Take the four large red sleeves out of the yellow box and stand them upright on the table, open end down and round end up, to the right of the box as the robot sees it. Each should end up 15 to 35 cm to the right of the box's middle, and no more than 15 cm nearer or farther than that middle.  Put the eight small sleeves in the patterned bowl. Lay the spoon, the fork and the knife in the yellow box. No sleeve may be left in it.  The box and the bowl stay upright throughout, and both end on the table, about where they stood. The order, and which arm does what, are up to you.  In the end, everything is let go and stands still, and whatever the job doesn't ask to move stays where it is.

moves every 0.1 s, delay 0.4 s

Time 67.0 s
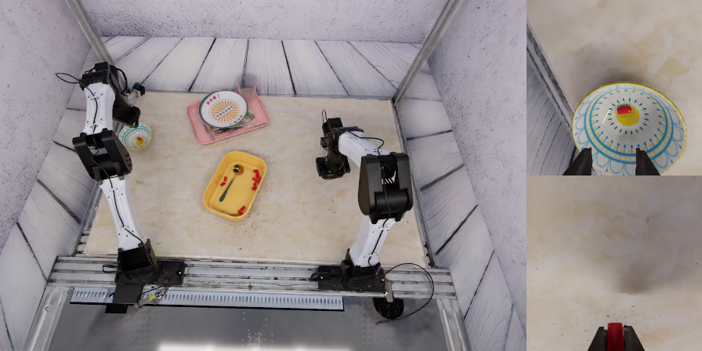C561 R559726377502600505599497513011 L384712424493598521591515461030

R493502503485502501500
R493504505491502502500
R493508505496502502500
R492512506499502503500
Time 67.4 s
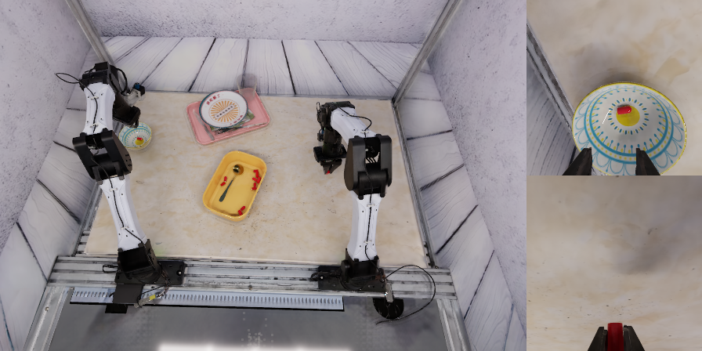C561 R559724381506596473599498514011 L384712424493598521591515461030

R492515505500502503500
R492517505501502503500
R492518506501502503500
R493519505501502503500
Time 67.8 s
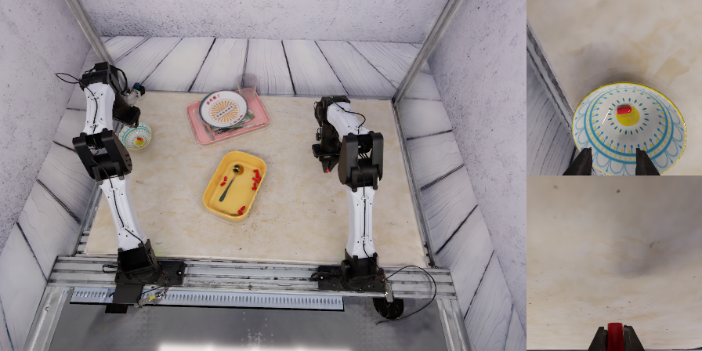C561 R559725383507593465599498514011 L384712424493598521591515461030

R493518505501502503500
R493517505501502503500
R493517504501502503500
R493517504500502503500
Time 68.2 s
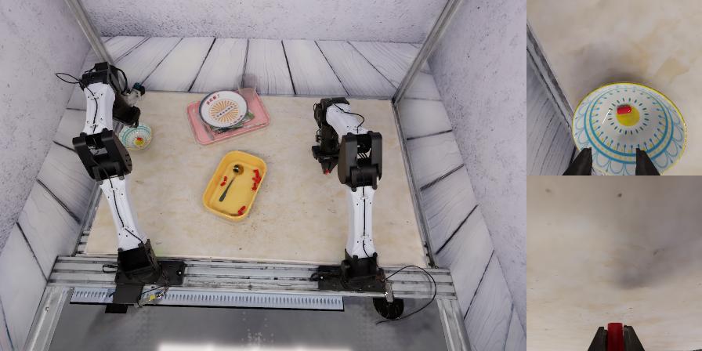C561 R559727383507593464599498514011 L384712424493598521591515461030

R493515503500502503500
R493512504500502503500
R493510505501502503500
R493509505501502503500
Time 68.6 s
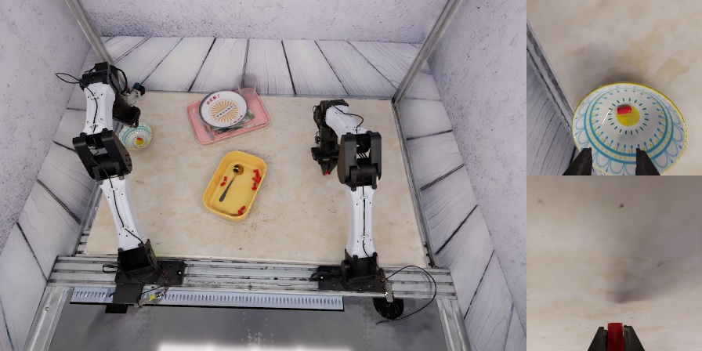C561 R559729383507593464599498514011 L384712424493598521591515461030

R493509505501502503500
R493509505501502503500
R493508504501502503500
R494505504501502503500
R495502503
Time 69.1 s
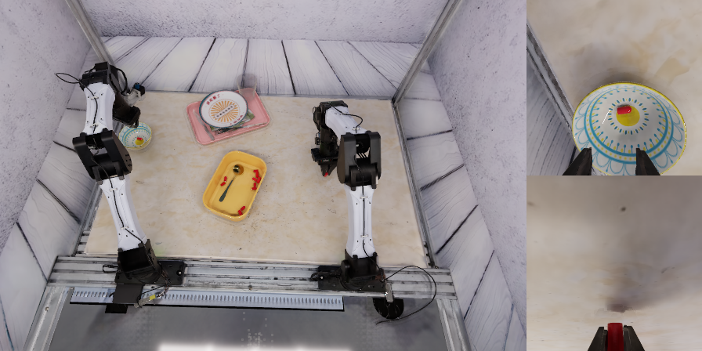C561 R559730383507593464599498514011 L384712424493598521591515461030

R495502503
R495502503
R496502503
R496502503
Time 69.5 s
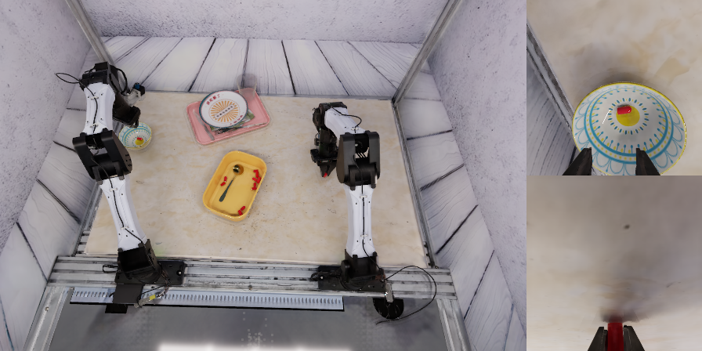C561 R558732383507593463599498514011 L384712424493598521591515461030

R496502503501500502520 L507500497501500500495
R497501503501500501520 L514499495501500500495
R500500501501499499512 L526496489502500498492
R504498499 L535483490507500498493
R504488497499499497500 L550476482507501497495
R505479495498499497500 L560476476507501496500
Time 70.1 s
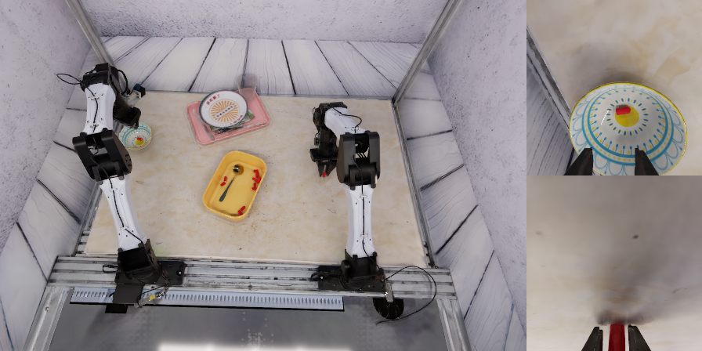C561 R557733384504593464599501512017 L385713424493598520591514461029

R505467499502501496500 L567481469505501494500
R505457500506502495500 L571487464503501493500
R508444506519506494500 L571489462502501492500
R510429514533509494500 L571490462502500492500
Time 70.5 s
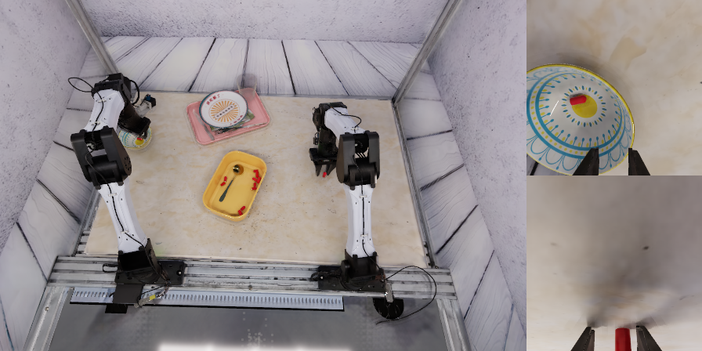C561 R556733385502594465599502511029 L397716414496599514591509459020

R526426510544511495500 L571490461501500491500
R540433507551513496500 L571490461501499491500
R555456495546512497500 L571491460501499491500
R567473493542513498500 L571492459500498491500
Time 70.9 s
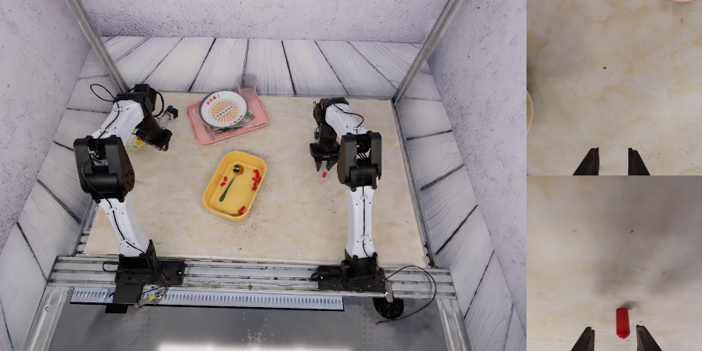C561 R556725386502596473600500508029 L419714399502599512588503453019

R564484493536511498500 L571492458500498490500
R556488491531508498500 L570492459499498490500
R542489491524506498500 L568493459499498491500
R533491490518505498500 L567493460499499491500
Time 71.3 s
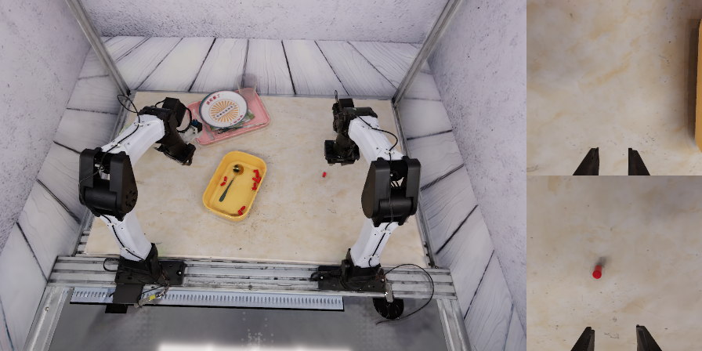C561 R566708380503599512600498496029 L442713383509599509586497449019

R520491496512503498500 L559494464499499492500
R511491501509501498500 L552494469499499492500
R506490505507499498500 L543494475500499493500
R505491504506500498500 L538494479500499493500
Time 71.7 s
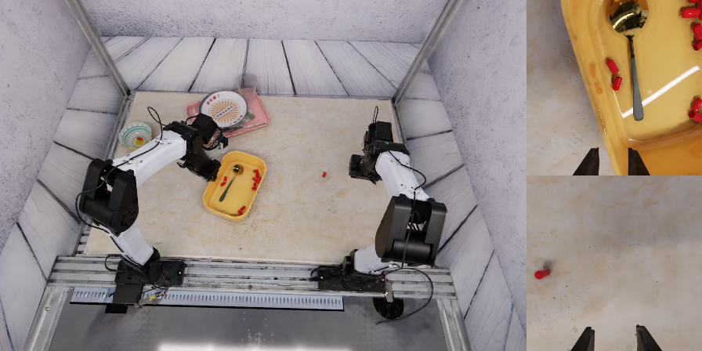C561 R582709371507594534598500482029 L465713368516599506583490445019

R504491502505500497500 L528498483500500495500
R505492501505500497500 L519503486500501496500
R505492501504500497500 L510503492500500497500
R504495500502500498500 L505502496
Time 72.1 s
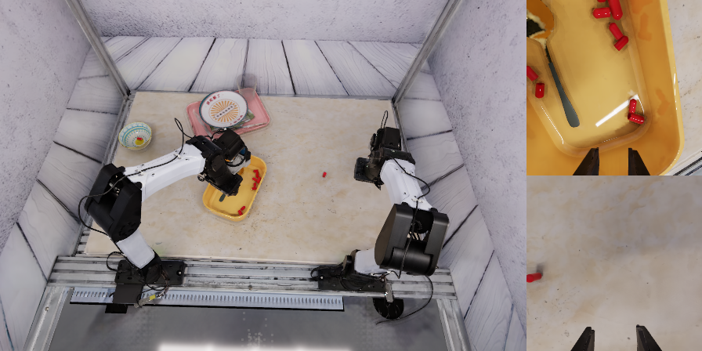C561 R585709370507592538598501481029 L482713356521598503579485441019

R504498500 L504498500
R502500500 L503498500
L502498499
L502498499
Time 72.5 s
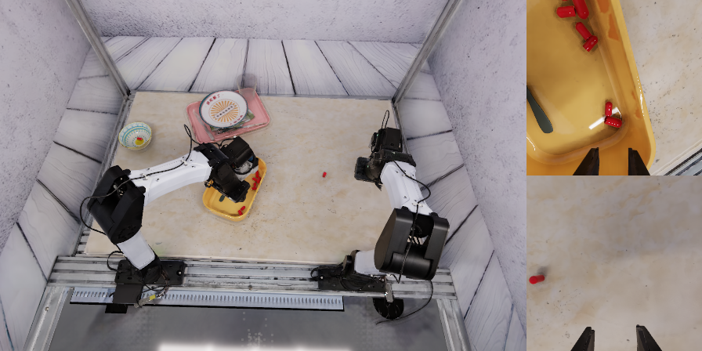C561 R585707371507591542598501482029 L487714352523597503578483440019

L502498499
L501497499
L501498499
L500498499
